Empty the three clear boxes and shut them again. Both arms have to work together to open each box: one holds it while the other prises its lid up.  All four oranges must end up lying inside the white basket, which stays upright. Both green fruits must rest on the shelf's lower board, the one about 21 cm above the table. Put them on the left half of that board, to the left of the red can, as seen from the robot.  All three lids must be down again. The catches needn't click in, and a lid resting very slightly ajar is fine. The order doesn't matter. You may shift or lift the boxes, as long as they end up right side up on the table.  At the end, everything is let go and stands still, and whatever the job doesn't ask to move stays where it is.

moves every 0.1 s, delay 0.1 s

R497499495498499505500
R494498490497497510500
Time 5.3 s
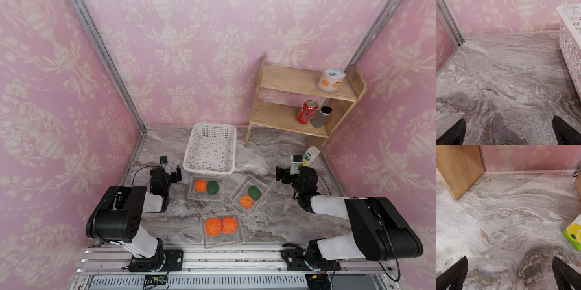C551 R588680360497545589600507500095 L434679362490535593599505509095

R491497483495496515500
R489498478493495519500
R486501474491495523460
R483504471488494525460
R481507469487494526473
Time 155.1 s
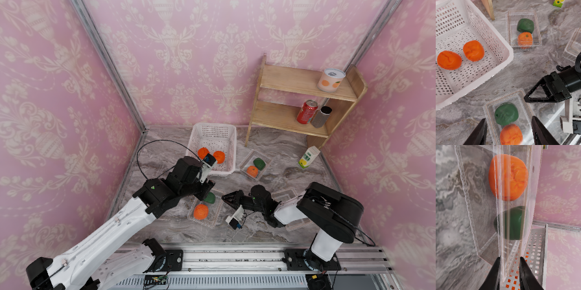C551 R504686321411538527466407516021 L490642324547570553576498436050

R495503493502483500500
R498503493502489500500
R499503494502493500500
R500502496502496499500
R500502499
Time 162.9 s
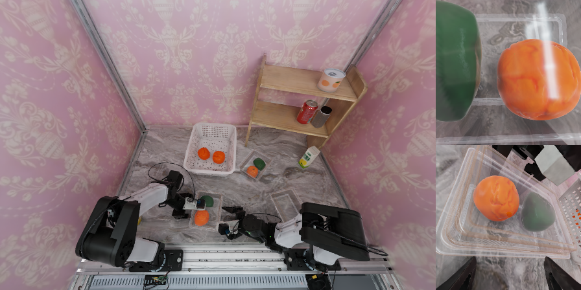C551 R502692303424547545516447583077 L471697311548588492488497401059

R492504504499499498500 L503506502
R494504503 L501506500
R492505503499497498500 L501506499
R490505503499495497500 L501506499
R489505502499495497500 L501506499
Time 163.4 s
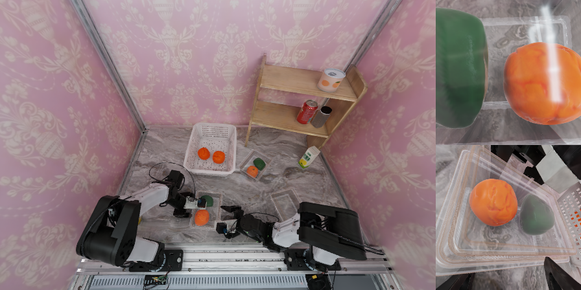C551 R501692304425547546517446583077 L472697312548587493489498401059

R489505500498495498500 L501506498
R490505497497495499500 L502505496
R490504496497494499500 L502505496
R491504496497494499500 L502506496
R491504496497494499500 L502505496
R491505495497494499500 L502505496
R491504495497494499500 L502505496
R491505495497494499500 L502505496
R491505495497494499500 L502505496
R491504495497494499500 L502505496
R491505495497494499500 L502505496
R491505495497494499500 L502505496
R491505495497494499500 L502505496
R490504496499494498500 L503508496
R489503496502494498500 L505511496
R489502497504493497500 L505510496
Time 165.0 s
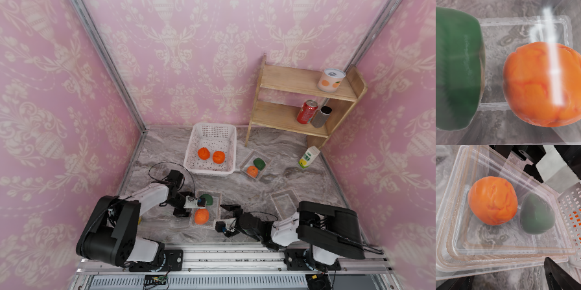C551 R501692305426548547516444581077 L472697313548588494490499401059

R488501498505493497500 L505510496
R489501498504493497500 L504510495
R489502497503494498500 L504510495
R489502497502494498500 L504510495498502500500
R489502497502494498500 L504510495498502500500
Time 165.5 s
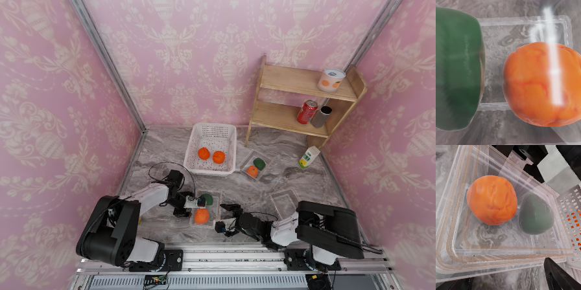C551 R501692306426547548516442580077 L472697313548588494490499400059

R489502497502494498500 L504510494498502500500
R489502497502494498500 L504510494498502500500
R489502496502494498500 L504510494498502500500
R489502496502494498500 L504510494498502500500
R489502497502494498500 L504510494498503500500
R489502497502494498500 L504510494498502500500
R489502496502494498500 L504510494498502500500
R489502496502494498500 L504510494498502500500
R489502496502494498500 L504510494498502500500
R488501497506493497508 L505511494498502500500
R486499498509492496508 L505512494498502500500
R486500497508492496506 L505512494498503500500
R487502496505493496500 L505512494498503500500
R487503495504493496500 L505512494498503500500
R487503495503493497500 L505512494498502500500
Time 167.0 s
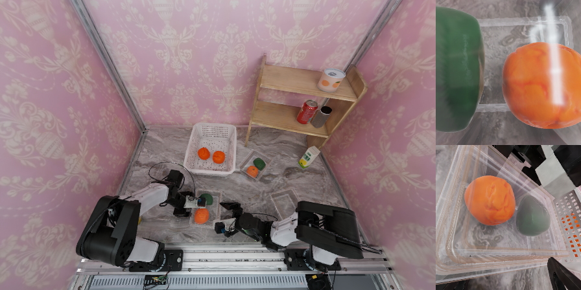C551 R501691307427545550515438577085 L472697313548588495490499400059

R487503495503493497500 L505512494498503500500
R487503495503493497500 L505512494498503500500
R487503495503493497500 L505512494498502500500
R487503495503493497500 L505512494498503500500
R487503495503493497500 L505512494498503500500
R487503495503493497500 L505512494498503500500
R487503495503493497500 L505512494498503500500
R487503495502493497500 L505512494498503500500
R487504495502493497500 L505512494498502500500
R487502496505492496500 L505512494498503500500
R486501497508492495500 L505512494498503500500
R486501497508492495500 L505512494498503500500
R486502496506492496500 L505512494498503500500
R486502495504492496500 L505512494498503500500
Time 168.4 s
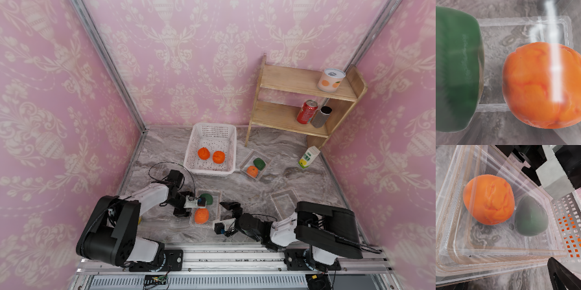C551 R501691307427544553513434574085 L472697313548588495491499400059

R486502494503492497500 L505512494498503500500
R486503494503492497500 L505512494498503500500
R486503494502492497500 L505512493498503500500
R486503494502492497500 L505512493498503500500
R486503493502492497500 L505512493498503500500
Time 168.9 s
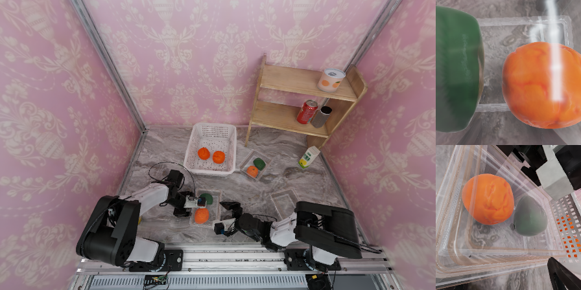C551 R501691308428544553513433573085 L472697313548588495491499400059

R486503493502492497500 L505512493498503500500
R486503493502492497500 L505512493498503500500
R486503493502492497500 L505512493498503500500
R486503493502492497500 L505512493498503500500
R486503493502492497500 L505512493498503500500
R486502494506492496506 L505512493498503500500
R486501495510491495506 L505512493498503500500
R486502495509491495500 L505512493498503500500
R487504494505492496500 L505512493498503500500
R487504493503492496500 L506512493498503500500
R487505493503492496500 L506512493498504500500
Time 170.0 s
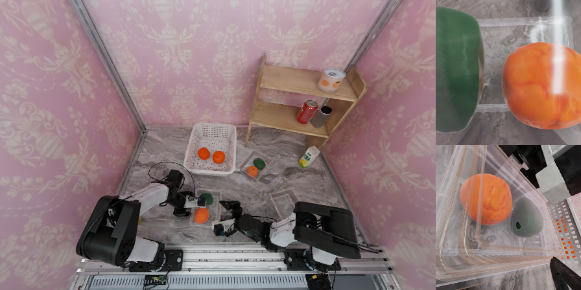C551 R500690308428542555511429569090 L472697313548588495491499400059

R487505493502492497500 L506512493498504500500
R487505493502492497500 L506512493498503500500
R487505493502492497500 L505512493498503500500
R487505493502492497500 L505512493498503500500
R487505493501492497500 L506512493498504500500
R487505493501492497500 L506512493498504500500
R487505493501492497500 L506512493498503500500
R487505493501492497500 L506512493498503500500
R487505493501492497500 L505512493498504500500
R487504493506491496500 L505512493498503500500
R487503494510491494500 L506512493498504500500
